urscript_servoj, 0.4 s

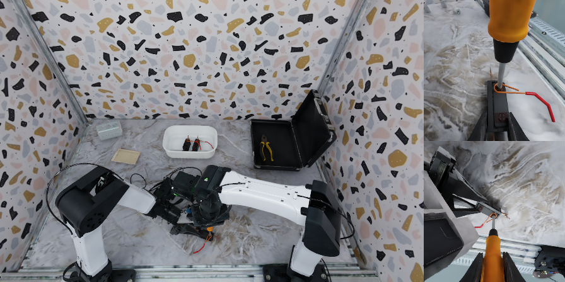R joints 64 97 81 -75 1 53, 134 -33 142, 1 -1 -100, 20 -98 2, 20. L joints -38 107 37 3 59 62, 150 1 29, -36 -81 -46, -92 40 2, 24. Camera -145 -12 855, 66 -4 -75, -3 -100 3
servoj([1.1200, 1.6902, 1.4193, -1.3020, 0.0141, 0.9168]) # right
rq_move(200) # right
servoj([-0.6671, 1.8706, 0.6528, 0.0568, 1.0309, 1.0814]) # left
rq_move(190) # left

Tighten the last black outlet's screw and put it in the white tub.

servoj([1.1112, 1.6862, 1.4105, -1.3003, -0.0020, 1.6985]) # right
rq_move(255) # right
rq_move(255) # left
